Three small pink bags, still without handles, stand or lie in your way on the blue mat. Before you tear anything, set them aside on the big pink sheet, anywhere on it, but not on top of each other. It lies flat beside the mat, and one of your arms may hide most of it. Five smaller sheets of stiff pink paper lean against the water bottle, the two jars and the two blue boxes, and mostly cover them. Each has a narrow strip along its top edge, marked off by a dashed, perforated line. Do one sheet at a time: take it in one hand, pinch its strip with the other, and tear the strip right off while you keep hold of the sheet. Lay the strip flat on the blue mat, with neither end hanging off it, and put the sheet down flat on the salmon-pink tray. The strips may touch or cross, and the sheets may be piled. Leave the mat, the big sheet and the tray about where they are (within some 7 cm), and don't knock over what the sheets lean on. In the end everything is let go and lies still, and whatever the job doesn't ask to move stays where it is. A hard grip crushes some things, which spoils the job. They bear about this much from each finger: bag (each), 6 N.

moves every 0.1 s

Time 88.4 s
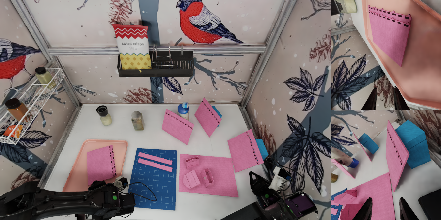C548 R596689327490539592581557484041 L421692318447555565517582445026

R506493499504502504500
R505493499504502504500
R503493499504501503500
R500493499504500502500
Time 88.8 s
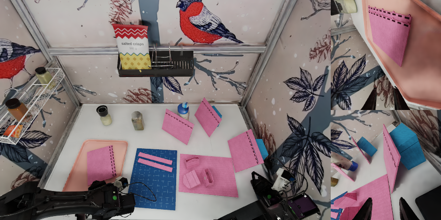C548 R599689326492538592578559482041 L421692318447555565517582445026

R498493500504499501500
R497493500503499501500
R497494499503499501500
R496495499503499502500
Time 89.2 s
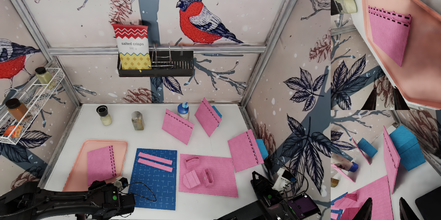C548 R599688326493537593578560483041 L421692318447555565517582445026

R496495499502499501500
R496496500
R497498499
R498500499
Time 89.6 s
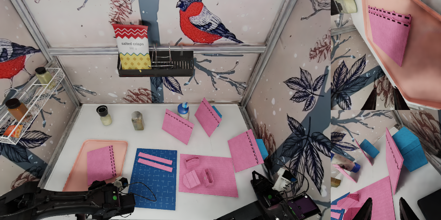C548 R598687326492535593578560484041 L421692318447555565517582445026

hold
hold
hold
hold
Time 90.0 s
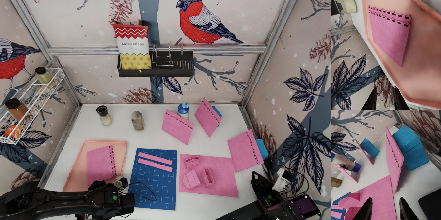C548 R598687326491535593577561484041 L421692318447555565517582445026

hold
R508509509
R514517518500500500500
R515523528
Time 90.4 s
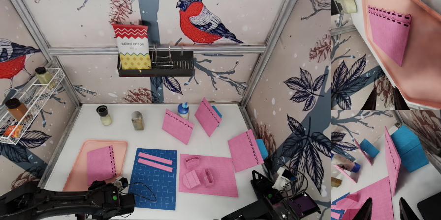C548 R600690329489535593577563486041 L421692318447555565517582445026

R513524534
R510519536501503497500
R510515536501504496500
R510510531502505496500
